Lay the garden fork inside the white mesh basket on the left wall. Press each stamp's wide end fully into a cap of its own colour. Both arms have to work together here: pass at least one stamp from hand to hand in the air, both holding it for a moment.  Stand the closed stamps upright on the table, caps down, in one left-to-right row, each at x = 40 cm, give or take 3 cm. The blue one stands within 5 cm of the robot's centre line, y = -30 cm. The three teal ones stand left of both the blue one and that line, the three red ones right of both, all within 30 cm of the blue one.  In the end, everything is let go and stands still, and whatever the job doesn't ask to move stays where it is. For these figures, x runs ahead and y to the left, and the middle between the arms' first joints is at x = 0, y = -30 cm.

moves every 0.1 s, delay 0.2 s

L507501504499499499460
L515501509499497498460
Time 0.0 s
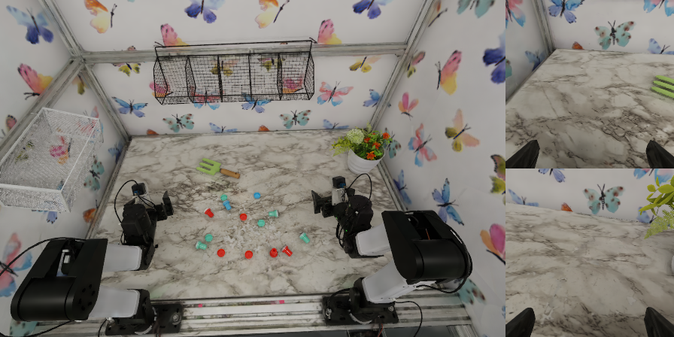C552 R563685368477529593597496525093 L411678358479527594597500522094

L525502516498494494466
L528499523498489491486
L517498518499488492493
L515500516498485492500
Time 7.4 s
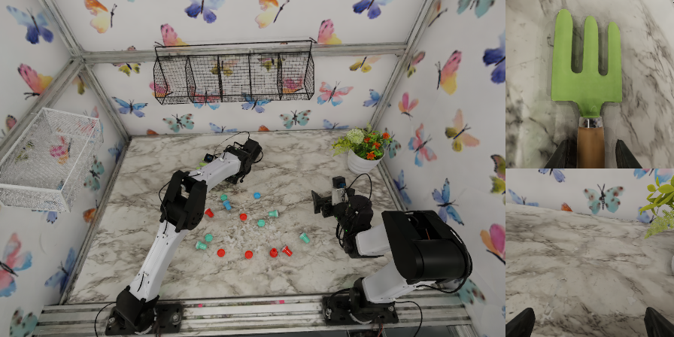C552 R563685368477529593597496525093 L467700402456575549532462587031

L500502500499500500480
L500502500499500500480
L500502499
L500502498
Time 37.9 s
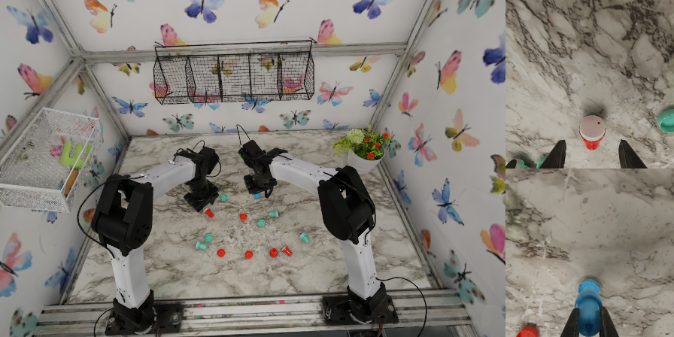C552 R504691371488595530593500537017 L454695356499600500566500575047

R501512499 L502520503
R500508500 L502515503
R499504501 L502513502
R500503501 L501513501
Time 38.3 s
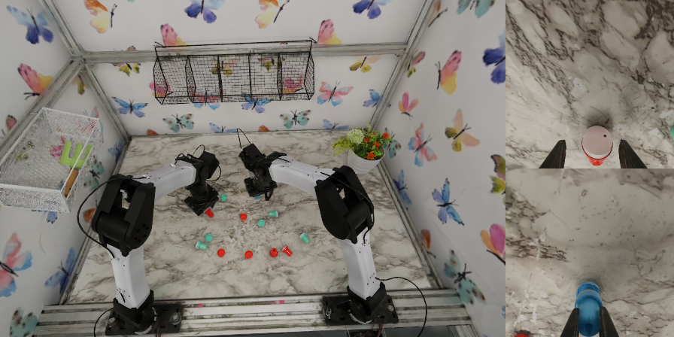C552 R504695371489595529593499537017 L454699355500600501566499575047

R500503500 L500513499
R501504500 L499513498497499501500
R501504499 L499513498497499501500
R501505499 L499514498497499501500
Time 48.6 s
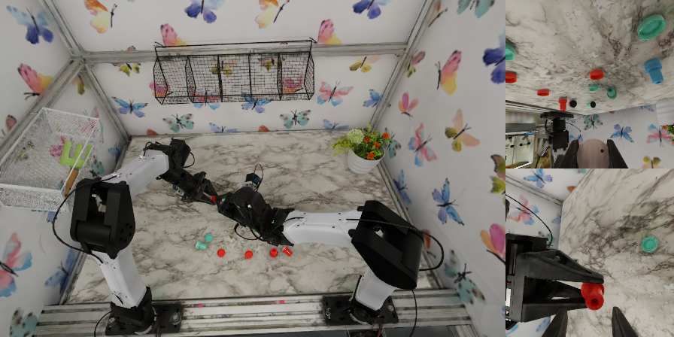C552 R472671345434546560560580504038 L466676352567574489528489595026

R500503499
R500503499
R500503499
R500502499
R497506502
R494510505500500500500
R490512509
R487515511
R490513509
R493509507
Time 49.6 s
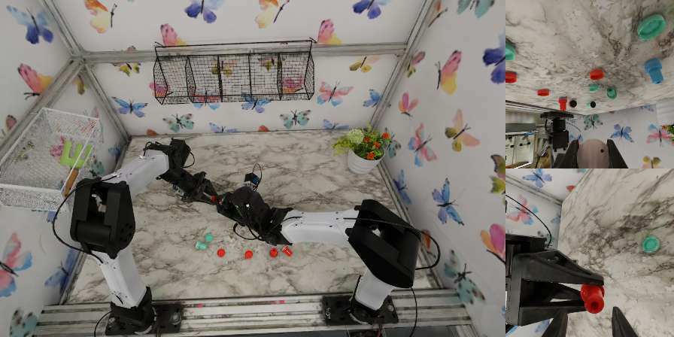C552 R471671345434546560560580504038 L466676352567574489528489595026

R496505506
R496505505
R497506505
R497508504
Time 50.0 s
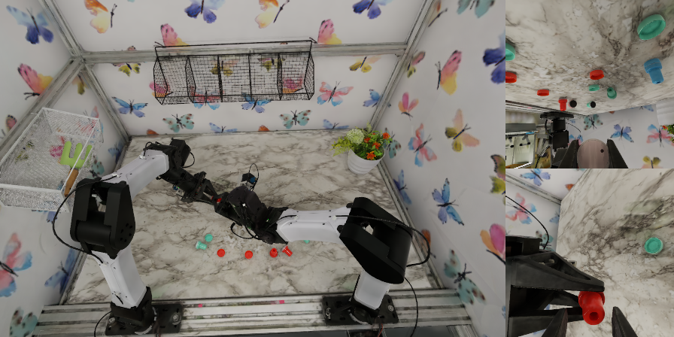C552 R469673346434546559560580504038 L466676352567574489528489595026

R497508504
R497508504
R498507504500500500463
R499503503501500501463
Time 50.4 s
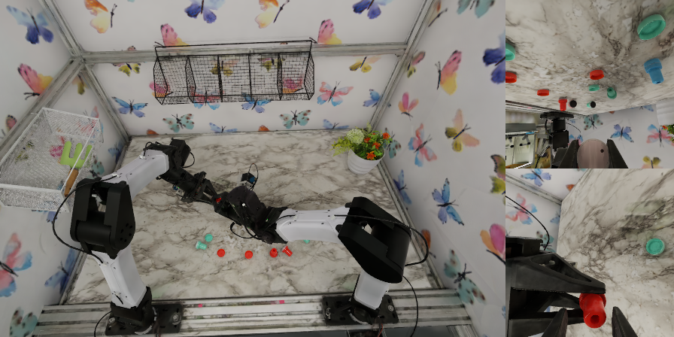C552 R469674347434546559560580504038 L466676352567574489528489595026

R499500502501500501484
R499499501501501501484
R500499501500501500484 L500499499499500500523
L500499499499500500523
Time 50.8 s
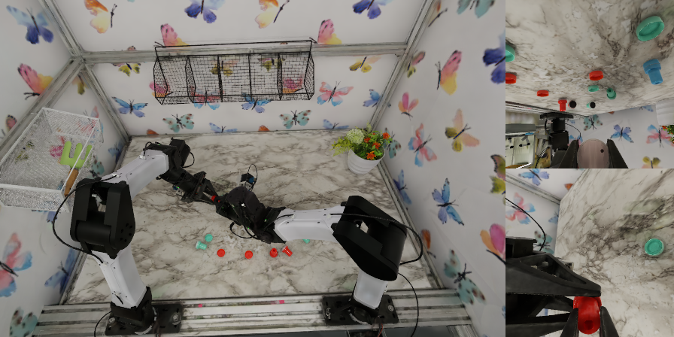C552 R468675348434546559560580504017 L466676352567574489528489595026

L500499499499500500520
hold
hold
hold
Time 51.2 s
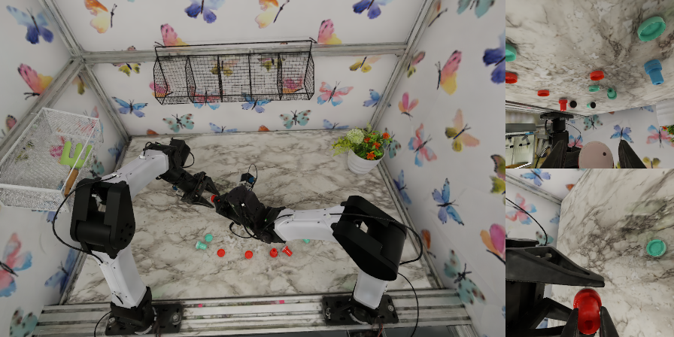C552 R468675348434546560560580505017 L466676352567574489528490596047

R507499494499499496490 L496496502
R513496488498498493490 L491493504
R512503476497495486490 L487491504503503500500
R510506466496492482490 L483491504505506500500
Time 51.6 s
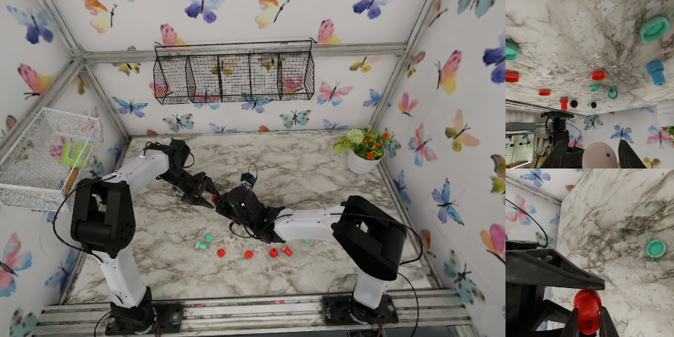C552 R468675348435547560561579504017 L466676352566574488528491596047

R506514461496491478490 L481493502509513501500
R502519457495489475490 L481495499512518503500
R502520460495489474490 L480498496515522504494
R505521463494490473490 L478499494516524505494
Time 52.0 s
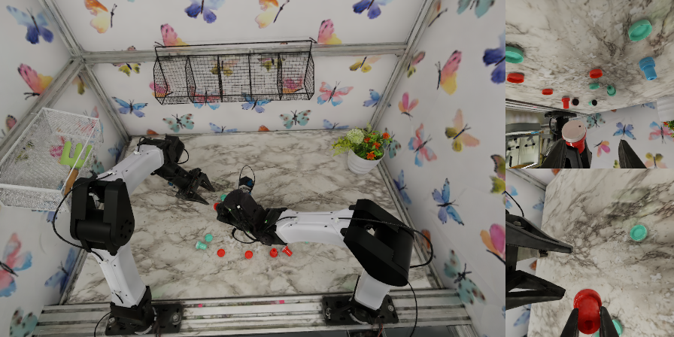C552 R471678340439558554572569506017 L462673354566574488533486593047

R507524466494491472490 L477501493517525505500
R509530466493491470490 L476502494517526505500
R512533467493490468490 L477503493517526505500
R514531468493490468490 L477503493518527505500
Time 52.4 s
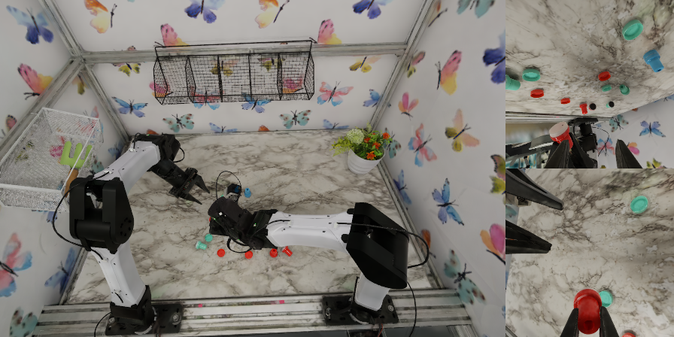C552 R469680331447571547583554512017 L457672352561578485552475582042

R516528471494490468490 L478503492519527505500
R517525472494490469490 L477502491519527505500
R519523474494490468490 L477502489519526505500
R520522475493490468490 L477499489520526505500
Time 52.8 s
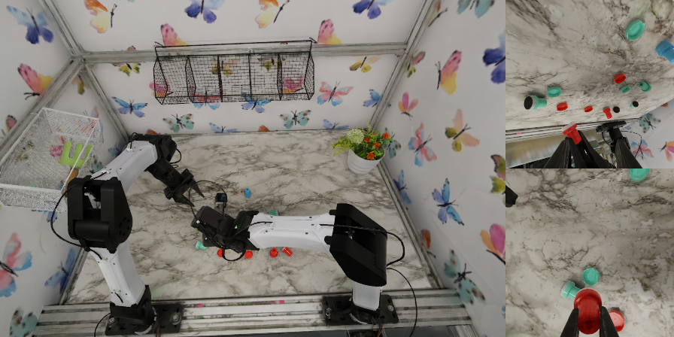C552 R469685323463584539593532519017 L452674351554582483570467563042

R521520477494491471490 L477498490521526505500
R523518479495492475490 L478498492522527504500
R524514483496495481490 L478500494522527504500
R521510487497497486490 L478501495522527504500
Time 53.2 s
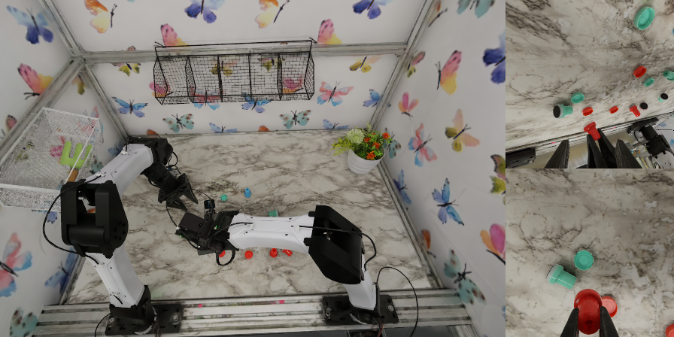C552 R469689318479592534596512526017 L447675347547586482583462540042

R517506491498498490490 L478501496522526505500
R513505492499498492490 L478500496523526505500
R512504493499498493490 L478500497523526505500
R511504493499498493490 L478500498523527505500
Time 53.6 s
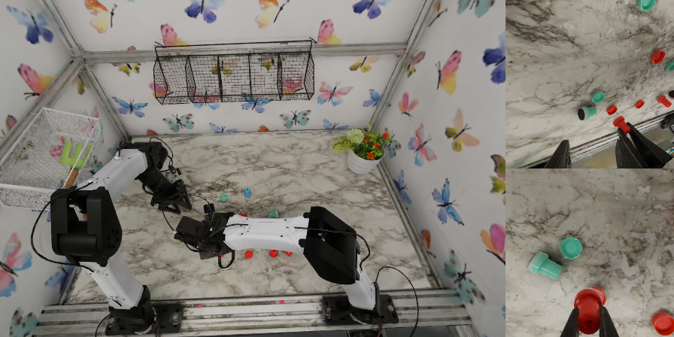C552 R472691317486594531596505528017 L443676344542589485590460517042

R509504494500499494490 L478500499523527505500
R506503496500499496490 L479501499523527505500
R504502498 L479501499523527505500
R502500500 L479501499523527505500
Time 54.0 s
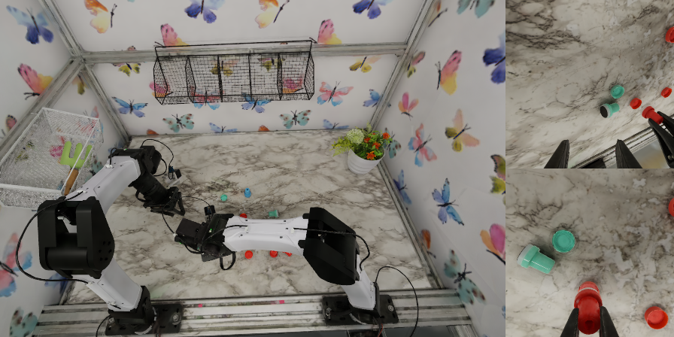C552 R474692315490595531595500530017 L437677341536593491592463486042

L479500500523527505500
L480500500523527505500
L480500501523527505500
L480500501523527505500
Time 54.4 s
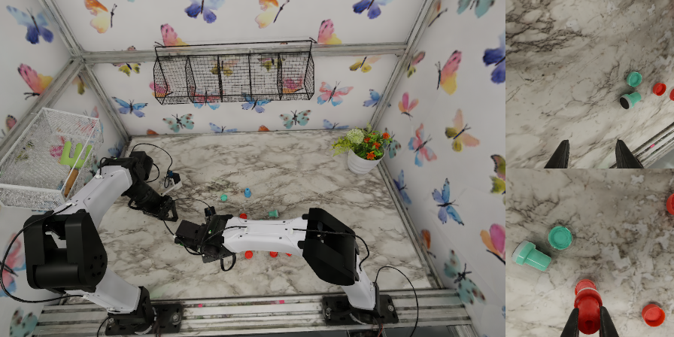C552 R475692315492595531595499530017 L432678337532595498586470460042

L480501501523527505500
L481500501523527506500
L486499503519521505500
L488498504517519505500
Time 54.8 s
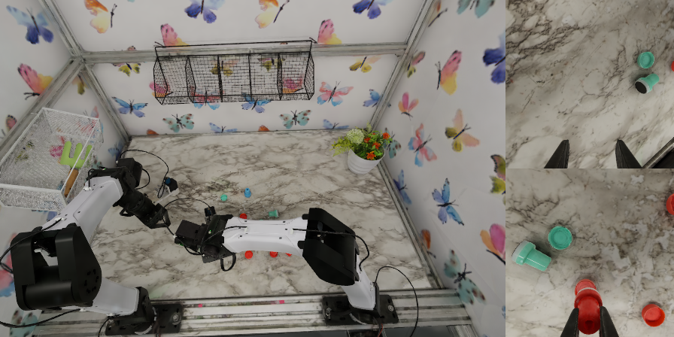C552 R475692315492595531595499530017 L427679335531595506575479438042

L489499505516517504500
L488500502516517504500
L491498503514514504500
L492497503513513503500
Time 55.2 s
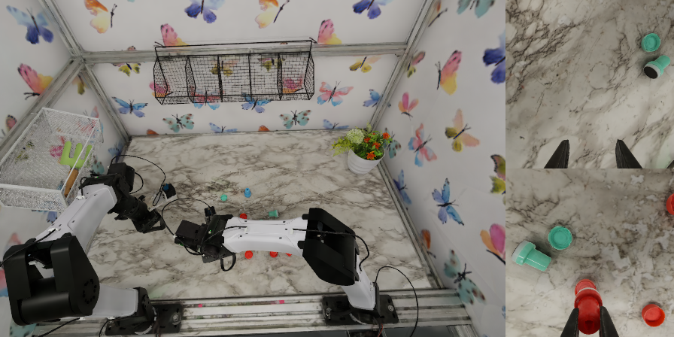C552 R475692315492595531595499530017 L424680333530595512564489424042

L492497504512512502500
L492498502511510502500
L495498503510508501500
L499496504509506501500
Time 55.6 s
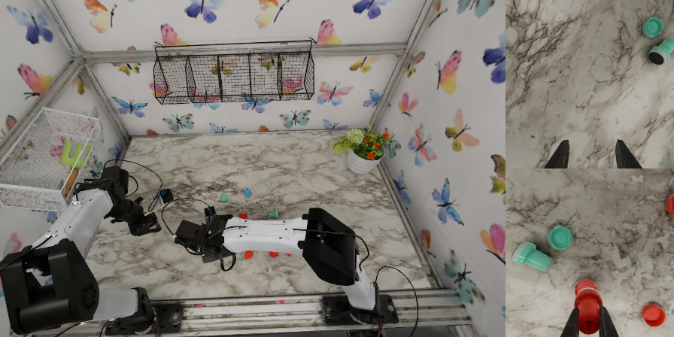C552 R475692315491595531595499530016 L421680332529595515556496417042

L500496505508504500500
L500496505507503500500
L500496504506502500500
L500496504505502500500
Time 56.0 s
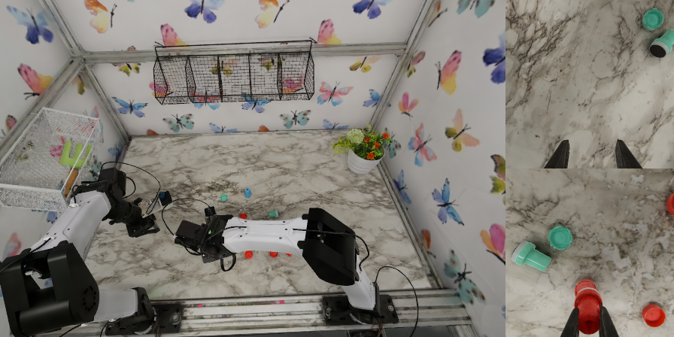C552 R475692315492595531595499530016 L421681332528594516552499415042

L500498503504501500500
hold
hold
hold
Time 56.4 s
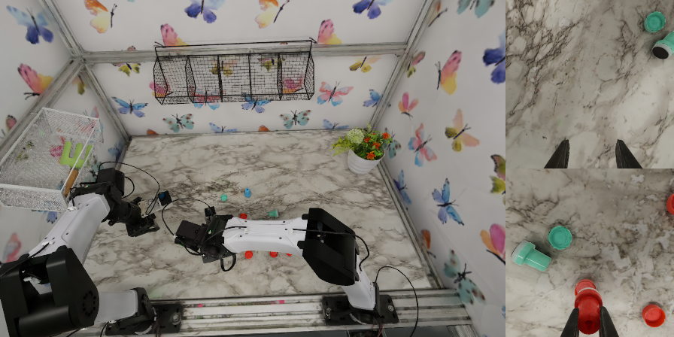C552 R475692315492595531595499530016 L421680333529594521551503414042

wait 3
R499503499
R497507498
R497510498
R497513498
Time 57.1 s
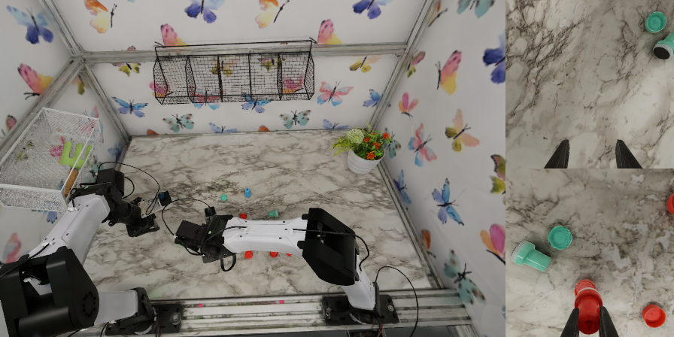C552 R475692315492595531595499530016 L421680333529593521551504414042

R498513497
R498511497
R498509498
R498509498
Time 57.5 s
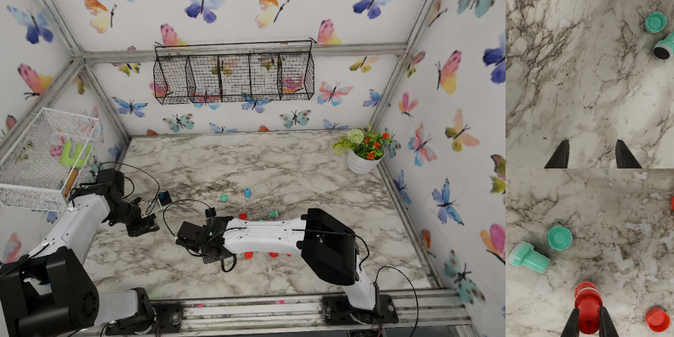C552 R475694315491595531595499530016 L421680333529593521551504414042

R499509497
R499510497
R500510497
R500509497
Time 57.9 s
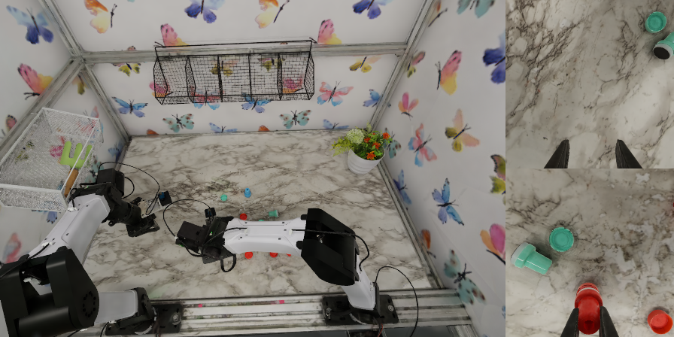C552 R474694315490594532595500530016 L421680333529593521551504414042

R500507498
R500506498
R500506498
R500506498
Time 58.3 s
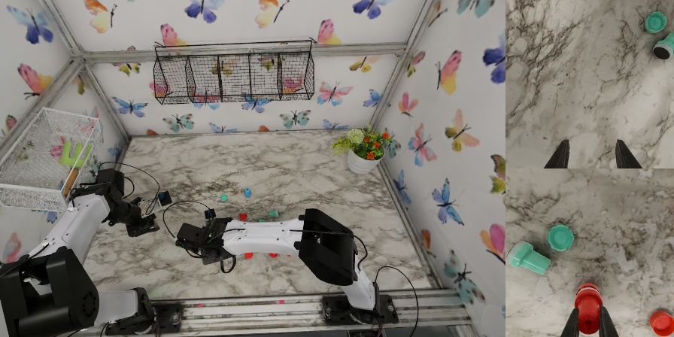C552 R474695315490594531595500530016 L421680333529593521551504414042

R500508499
R500509499
R500509500
R500508500
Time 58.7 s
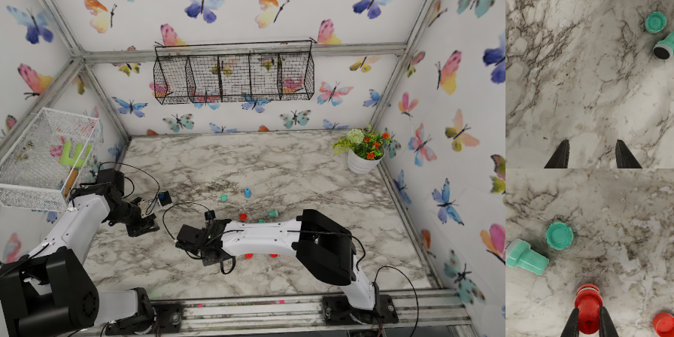C552 R474696314491595531595499530016 L421680333529593521551504414042

R500509500
R500509500
R500507500
R500507500
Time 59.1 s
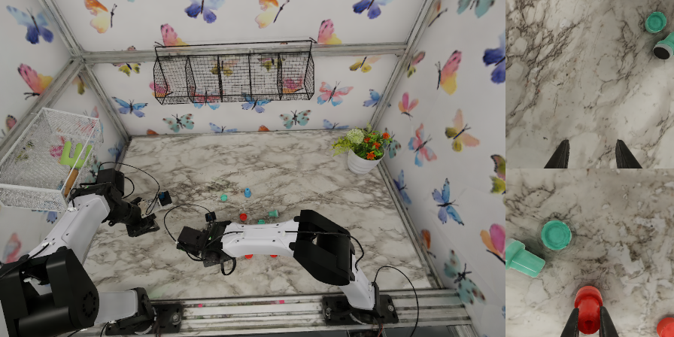C552 R474699314491595531595499530016 L421680333529593521551504414042

R500498500 L508502497499502500500
R501489500 L515505495499504500500
R504474503 L523508492499507501500
R507461506 L528511491499510501500
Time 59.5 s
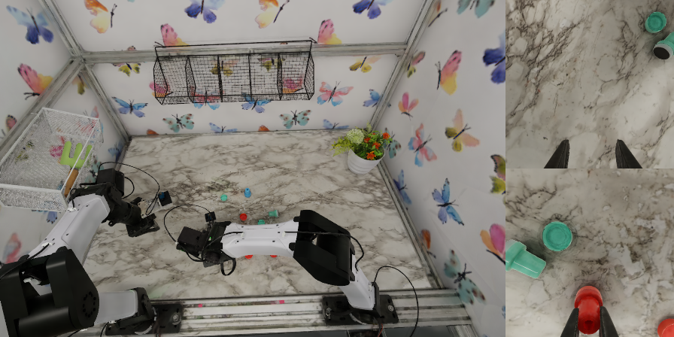C552 R474699314491594532595499530016 L421680333529593521550504414042

R506457507 L522509495499509502500
R513456515 L518508497500509503500
R522458525500500503490 L516508498500509503500
R528461531500500503490 L517509497500510503500
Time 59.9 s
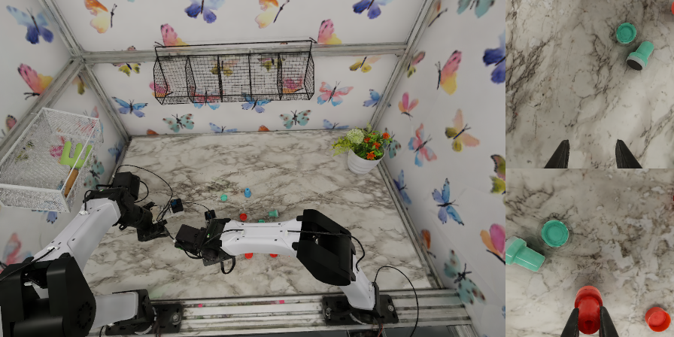C552 R476694314494595531595496531016 L430682329531594515540502408042

R533470532 L517509497500511503500
R535480529 L517510497500511503500
R532486525498497501490 L515510497499511504500
R529487527499497503490 L515511496499512504500
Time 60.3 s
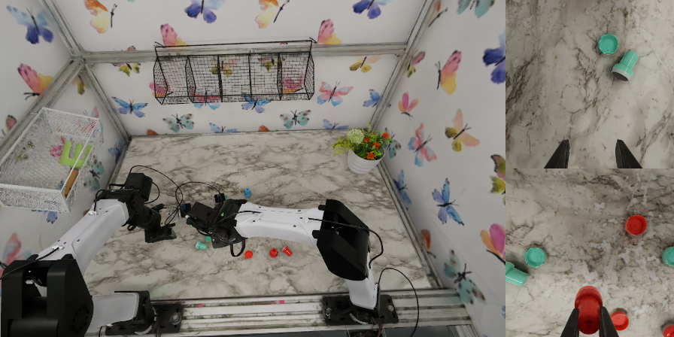C552 R484686325494594532596497528016 L436684328532594512530502405042

R527485529500496505490 L515512496499513504500
R523484526500496505490 L513512497499512504500
R523483528501496506490 L513512497499514504500
R523483529501496506490 L513513497499515504500
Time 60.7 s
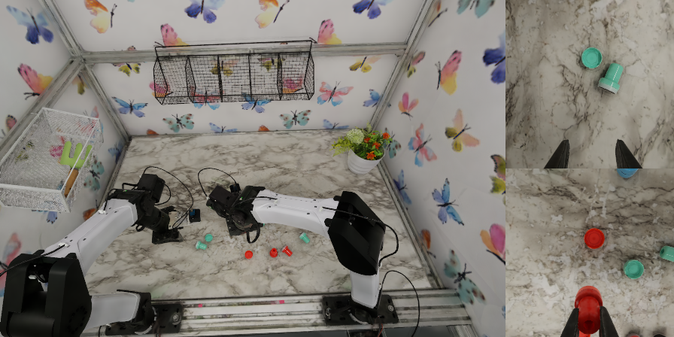C552 R495687333497595530596495527016 L442685326531595507518501402042

R520485524501496505490 L511511498499513504500
R521484526502496505490 L511511499499514504500
R522485527502495505490 L511511499500515504500
R518485521502496505490 L510509501500514503500
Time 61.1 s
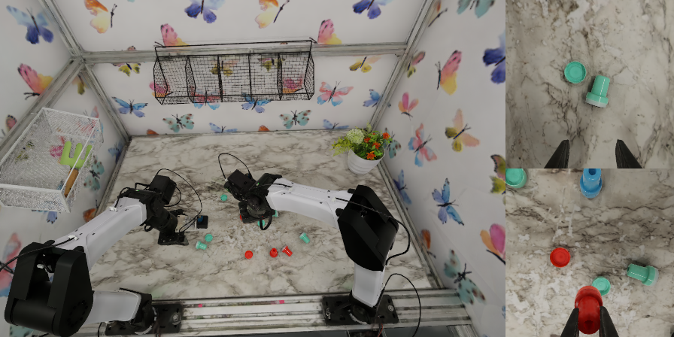C552 R503686343496595530596496527016 L446688324530595501506499400042

R521484525502496505490 L510508502501515503500
R522484526502496505490 L510508503501516503500
R515484520502496505490 L508506504501513502500
R517484522502496505490 L507506505502510502500
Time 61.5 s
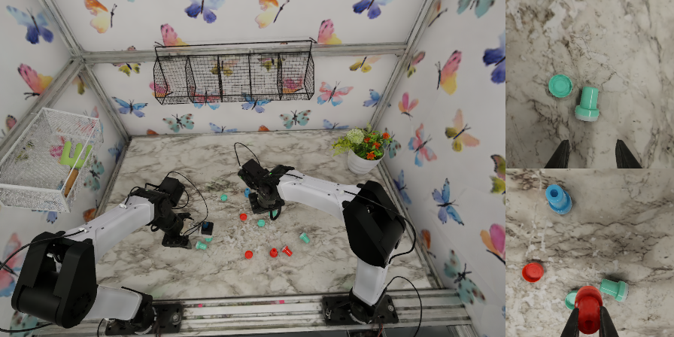C552 R511686350496596529596496528016 L449691322528596495493496400042

R518484523502496505490 L507506505502509502500
R521484527502496506490 L506505505502507502500
R524484531503496505490 L504504505501505502500
R521486531504496505490 L502502506502503502500
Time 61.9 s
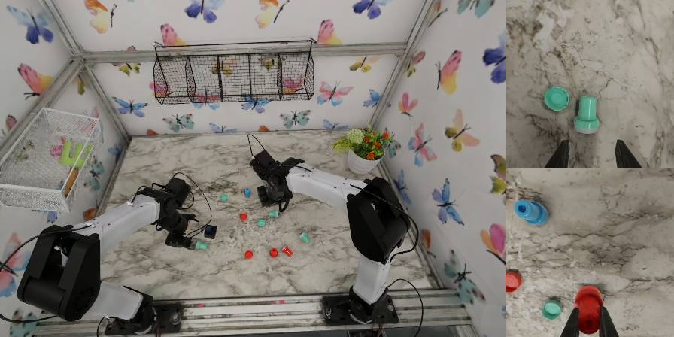C552 R518687357495596528596496529016 L452692322527596492484497401042

R516487530504495505490 L502502506502503502500
R513492529504495505490 L502502506502503501500
R512497528503495505490 L502502505501503501500
R510503524502496505490 L501501505
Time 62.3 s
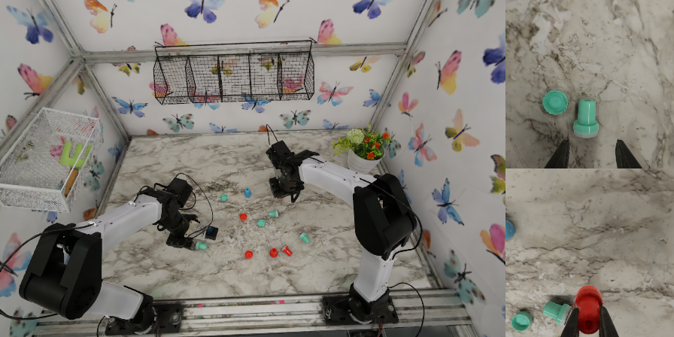C552 R526686364495596528596497528016 L452693322527596492483497402042

R507506522503496505490 L501501503
R503508519503496505490
R500510515503497504490
R499508509502497504490
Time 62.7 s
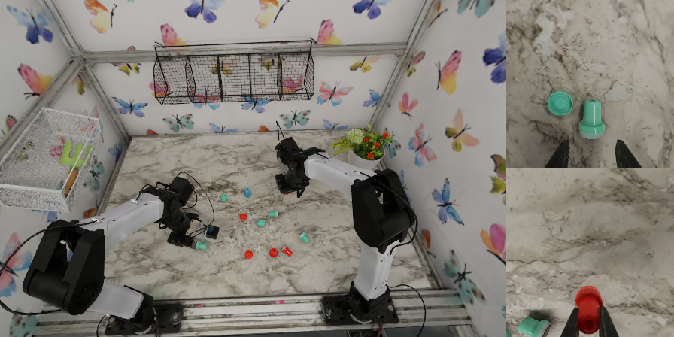C552 R531689370493596528595498530016 L452693323526596493481497402042

R499509506501498503490
R499508505502498504490
R499507506502499504490
R499507505501499503490
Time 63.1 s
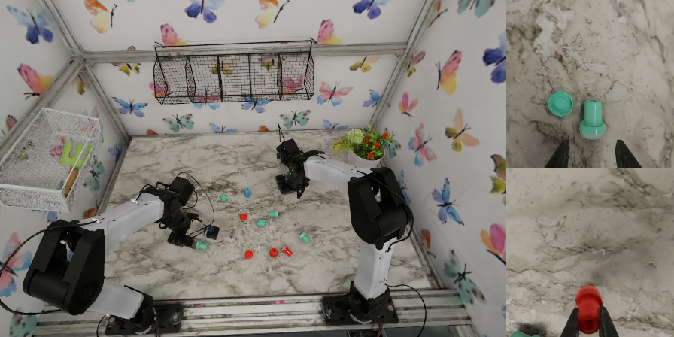C552 R532693372493595529595498531016 L452693323525596493480498402042

R499506506501499503490
R499505506501499503490
R499506505501499503490
R499506504501499503490
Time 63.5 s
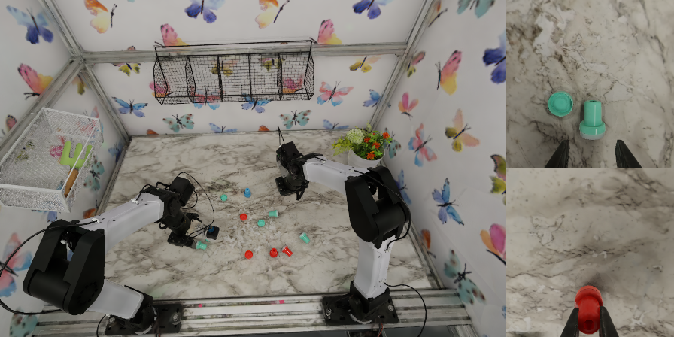C552 R532696372492595529595498532016 L452693323525596493480498402042

R499504504501499504490
R499501504501499503490
R499499504501499503490
R499499503501499503490
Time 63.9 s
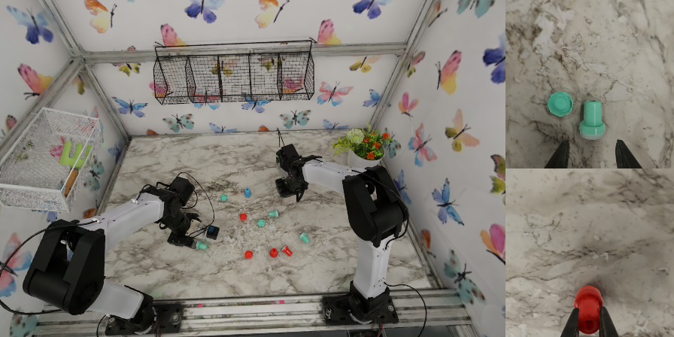C552 R532698372492595529595498532016 L452693323525596493480498402042

R499499503500499503490
R499499503500499503490
R500499502
R500499502
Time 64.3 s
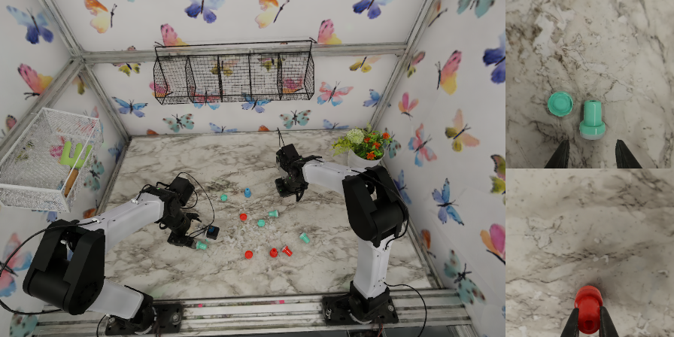C552 R531698373492595530595498532016 L452693323525596493480498402042

hold
hold
hold
hold
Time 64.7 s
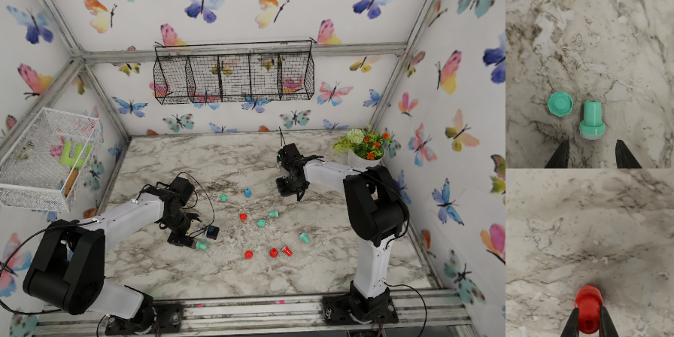C552 R532698373490595530595500532016 L452693323525596493480498402042

hold
R500499501500500500527 L500505499
R500499501500500500527 L500511500
R500490501500500500521 L500516499500501500500
R500481501 L501518500
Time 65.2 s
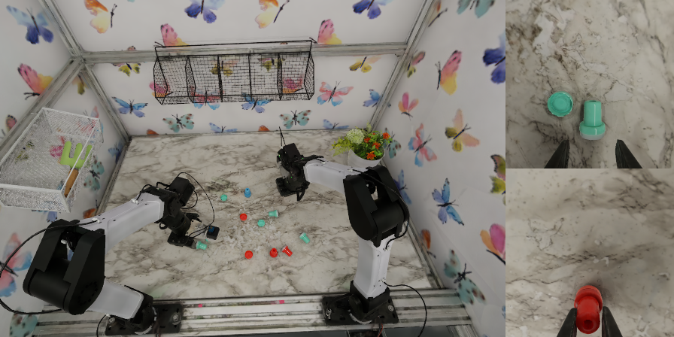C552 R531698373490595530595500532031 L452694323525596492480497402042

R496468498501500501495 L501517502
R491455497501500501495 L502516504
R491458496 L502511504503502499500
R482456491503500505500 L502506504
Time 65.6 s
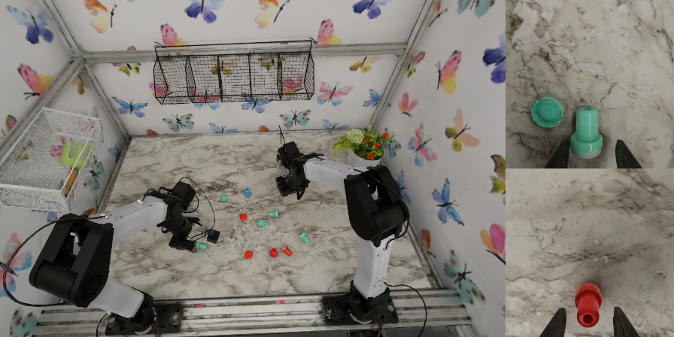C552 R532696373490595528595500532039 L452699322525596490480495402042

R472460482503499507500 L502503504
R474467482502499507500 L501502503
R468469480503498510500 L501502501
R466471480503499513500 L500502500
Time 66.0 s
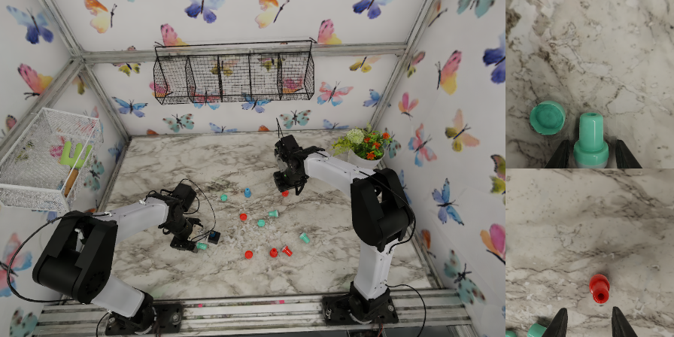C552 R527688371487595529594502533037 L452701323525596492480497402042

R473475484503499511500 L500502499
R469476482503499513500 L500502499
R467477483504499515500 L500502499
R463477479504498517500
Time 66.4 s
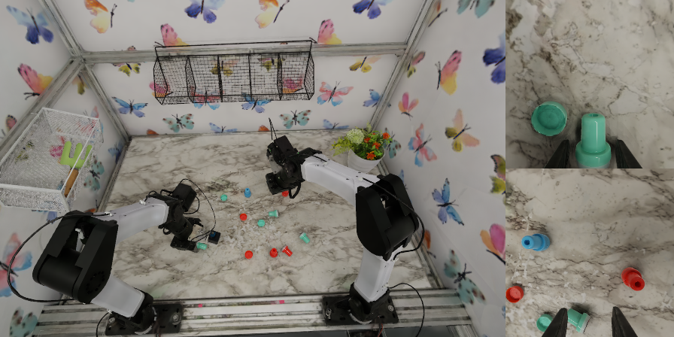C552 R519683366478593530593510536037 L452702323525596492479498402042

R459474479505497519500
R459472482506497520500 L500501500500500500460
R460472484506498521500 L500501500499500500460
R462472485506498521500 L500501500499500501476
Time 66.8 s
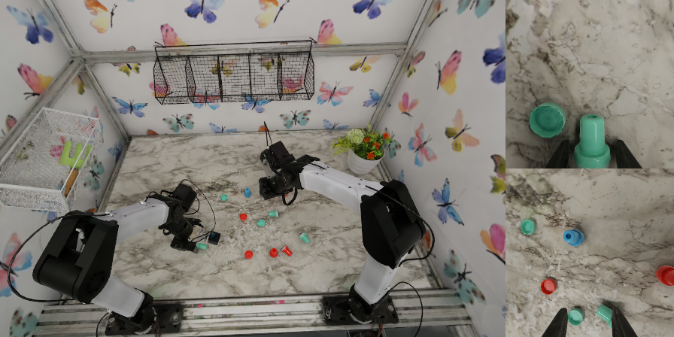C552 R511681360468590529590520538037 L452702323525596493479498402042

R463472486506498521500 L500501500499500500476
R465472487506497521500 L500492500499500500476
R465471487506497522500 L500482500
R467471488506497522500 L505470505500497496490
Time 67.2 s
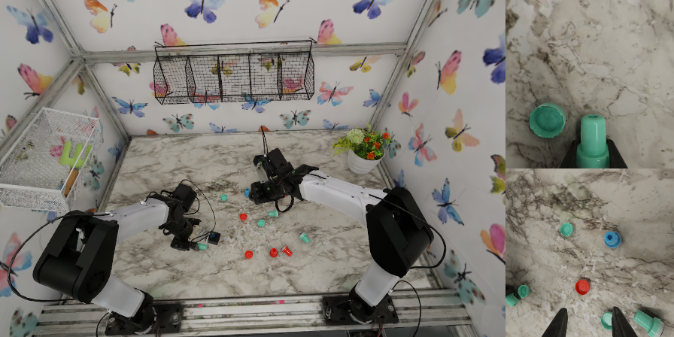C552 R501679355453583530585533541037 L452702323525596493479498402025

R468470489506497522500 L510460512502495492490
R470470490507496522500 L517458519504492484490
R471470491507496522500 L522461522504489479490
R472472493507496522500 L524468524504487476490
